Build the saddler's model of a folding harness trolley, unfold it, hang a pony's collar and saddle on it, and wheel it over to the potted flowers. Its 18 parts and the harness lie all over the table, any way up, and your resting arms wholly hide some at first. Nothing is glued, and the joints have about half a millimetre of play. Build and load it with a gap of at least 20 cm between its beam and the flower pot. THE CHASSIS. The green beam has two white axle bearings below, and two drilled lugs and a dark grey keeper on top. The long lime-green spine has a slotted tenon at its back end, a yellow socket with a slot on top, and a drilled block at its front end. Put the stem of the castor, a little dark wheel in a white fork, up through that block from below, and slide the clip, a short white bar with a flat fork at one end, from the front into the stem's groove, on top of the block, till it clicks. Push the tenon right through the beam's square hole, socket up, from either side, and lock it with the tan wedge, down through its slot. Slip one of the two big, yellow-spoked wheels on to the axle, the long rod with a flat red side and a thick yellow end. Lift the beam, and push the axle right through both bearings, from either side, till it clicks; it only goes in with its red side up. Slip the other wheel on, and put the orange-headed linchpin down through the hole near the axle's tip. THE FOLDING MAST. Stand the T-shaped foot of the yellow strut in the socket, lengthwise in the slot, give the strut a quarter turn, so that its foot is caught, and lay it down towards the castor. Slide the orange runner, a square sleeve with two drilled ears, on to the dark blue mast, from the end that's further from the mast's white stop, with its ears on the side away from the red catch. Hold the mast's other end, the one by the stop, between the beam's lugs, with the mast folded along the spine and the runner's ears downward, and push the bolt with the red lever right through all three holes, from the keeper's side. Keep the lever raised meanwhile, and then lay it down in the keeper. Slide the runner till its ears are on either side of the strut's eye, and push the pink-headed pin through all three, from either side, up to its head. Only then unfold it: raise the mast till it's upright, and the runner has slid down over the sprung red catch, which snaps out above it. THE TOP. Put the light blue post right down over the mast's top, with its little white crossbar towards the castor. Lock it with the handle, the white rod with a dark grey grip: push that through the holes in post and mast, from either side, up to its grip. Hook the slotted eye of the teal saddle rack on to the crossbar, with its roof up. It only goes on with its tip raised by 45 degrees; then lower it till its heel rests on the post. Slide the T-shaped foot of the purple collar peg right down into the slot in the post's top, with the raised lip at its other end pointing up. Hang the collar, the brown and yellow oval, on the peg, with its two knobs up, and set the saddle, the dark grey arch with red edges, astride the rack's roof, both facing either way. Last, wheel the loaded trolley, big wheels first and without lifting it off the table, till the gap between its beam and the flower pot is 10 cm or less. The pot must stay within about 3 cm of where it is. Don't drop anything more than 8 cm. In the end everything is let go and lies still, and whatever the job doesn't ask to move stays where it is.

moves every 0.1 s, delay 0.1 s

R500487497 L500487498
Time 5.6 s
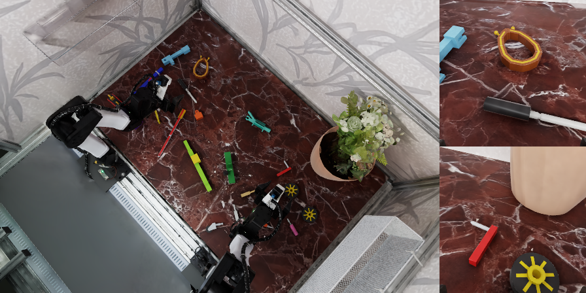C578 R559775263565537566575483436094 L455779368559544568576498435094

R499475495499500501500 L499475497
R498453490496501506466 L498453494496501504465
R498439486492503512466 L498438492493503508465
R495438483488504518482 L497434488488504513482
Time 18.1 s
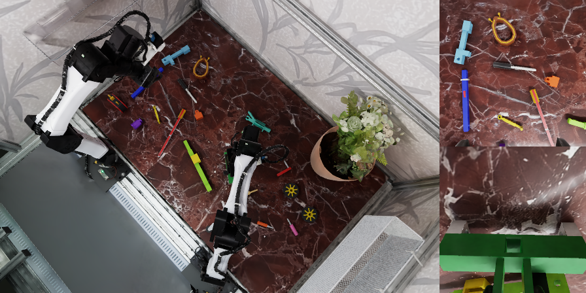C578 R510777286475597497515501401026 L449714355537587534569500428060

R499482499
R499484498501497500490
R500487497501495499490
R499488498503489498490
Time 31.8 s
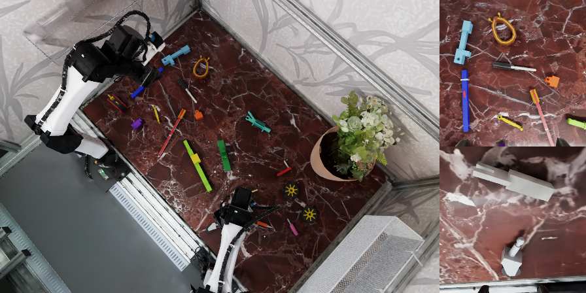C578 R503776234480598494551505414033 L449714355537586534569500428060

R500505496498518502500
R500506497498520503500
R499506498497522503500
R499506499498517503500
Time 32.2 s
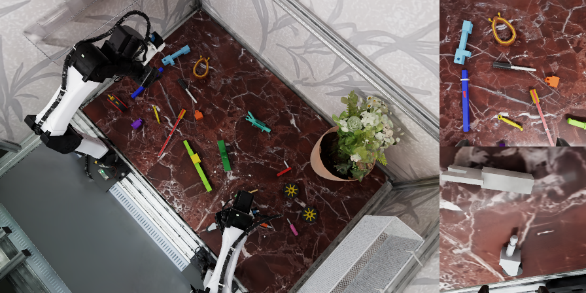C578 R503777232478597495536503407033 L449714355537586534569500428060

R499504501498515502500
R499504503498514502500
R499504503499511502500
R500503502499508502500
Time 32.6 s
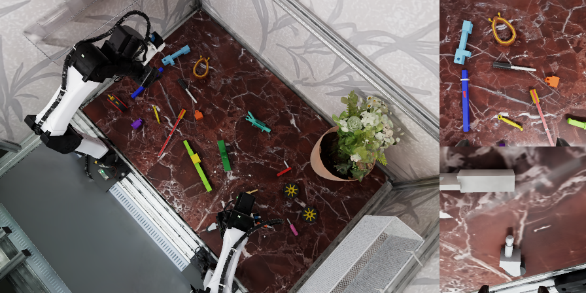C578 R503778231476597495523501403033 L449714355537586534569500428060

R500503502500505501500
R500502502500503501500
R500503502
R500502502
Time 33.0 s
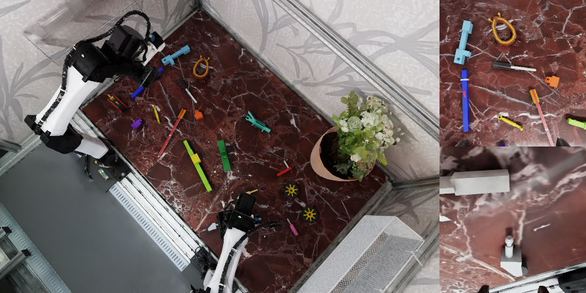C578 R503778231475597496519501402033 L449714355537586534569500428060

R500502502
R500502501
R500502501
hold
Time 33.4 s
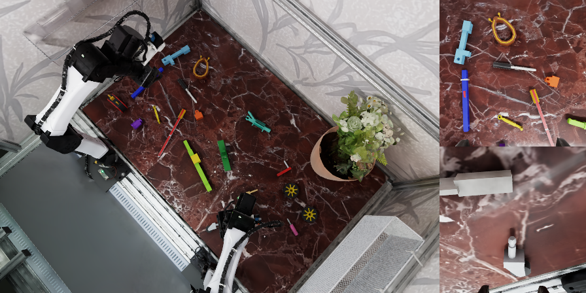C578 R503778232474597497517502402033 L449714355537586534569500428060

hold
hold
hold
hold
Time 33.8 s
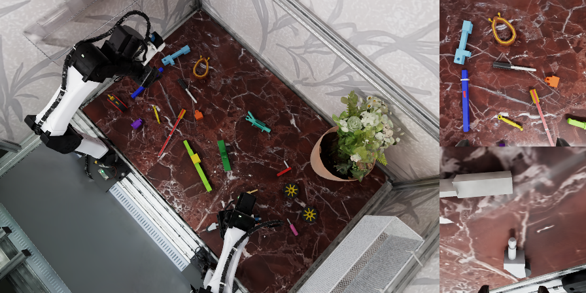C578 R503779232474597497517501401033 L449714355537586534569500428060

hold
R499504500
R497507500
R496510500
R496511501
R497511502
R496511503
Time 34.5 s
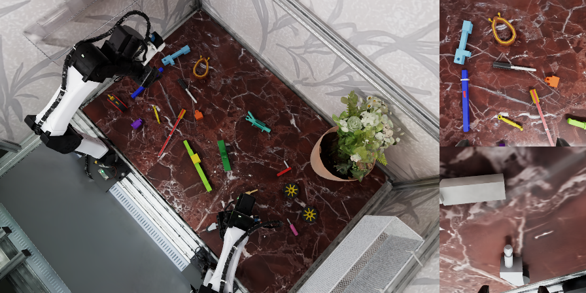C578 R503782231474596496516500401033 L449714355537586534569500428060

R496511503
R495511504
R496511503
R496510503
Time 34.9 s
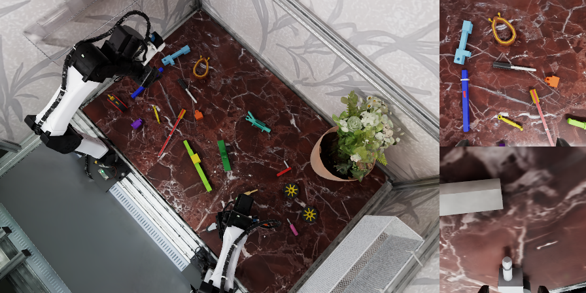C578 R502786231474596496516500401033 L449714355537586534569500428060

R496510503
R496509503
R496507503
R496507503
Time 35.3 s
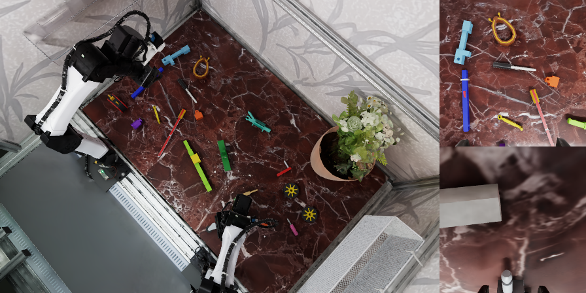C578 R501789231474596496516500401033 L449714355537586534569500428060

R496507503
R496506502
R497505502
R497505502
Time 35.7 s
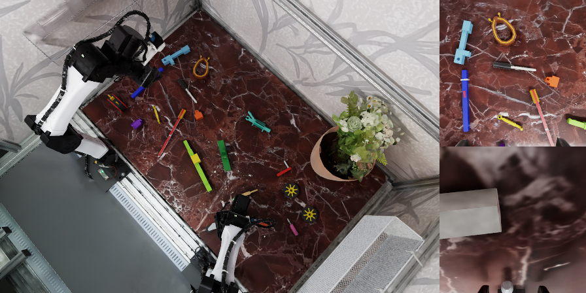C578 R500791231474596496515500401033 L449714355537586534569500428060

R497504502
R497502502
R497501502
R498500502
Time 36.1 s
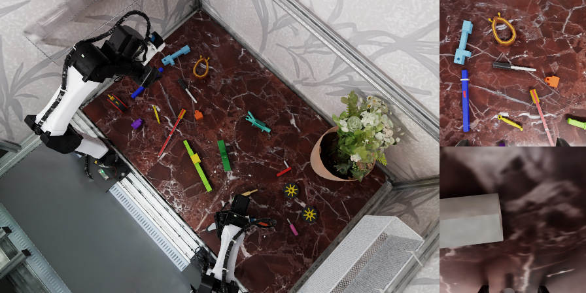C578 R500792231474597497515501401033 L449714355537586534569500428060

R498500501
R497500501
R498500501
hold
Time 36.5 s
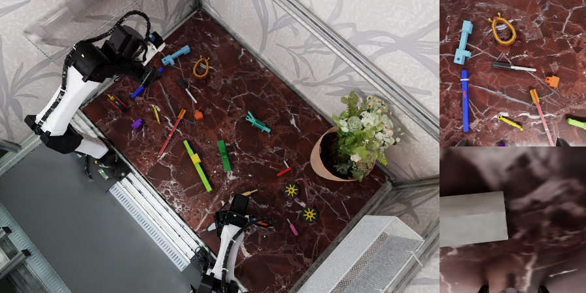C578 R500792231474597497516501401033 L449714355537586534569500428060

hold
R500500500501500500468
R500500500501500500468
R500500500500500500487
